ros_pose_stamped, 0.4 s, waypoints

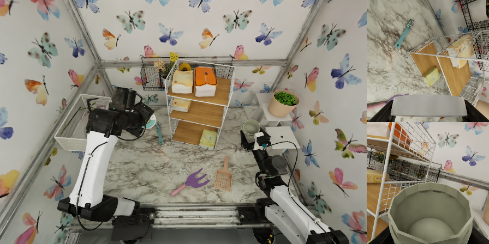R 304 -254 306, 94 22 26, 14 -95 28, 72. L 305 220 391, 62 -22 -75, 57 -54 62, 77. Camera -120 62 896, 63 0 -77, -1 -100 -1
right_pose: {position: {x: 0.3039, y: -0.2544, z: 0.3064}, orientation: {x: 0.588, y: 0.155, z: 0.793, w: 0.025}}
right_gripper: {position: 0.0718}
left_pose: {position: {x: 0.3055, y: 0.2203, z: 0.3905}, orientation: {x: 0.842, y: 0.409, z: 0.247, w: 0.250}}
left_gripper: {position: 0.0766}

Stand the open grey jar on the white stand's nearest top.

right_pose: {position: {x: 0.3061, y: -0.3982, z: 0.3189}, orientation: {x: 0.694, y: -0.039, z: 0.717, w: 0.063}}
right_gripper: {position: 0.0657}
left_pose: {position: {x: 0.3104, y: 0.3569, z: 0.4438}, orientation: {x: 0.782, y: 0.474, z: 0.399, w: 0.065}}
left_gripper: {position: 0.0702}
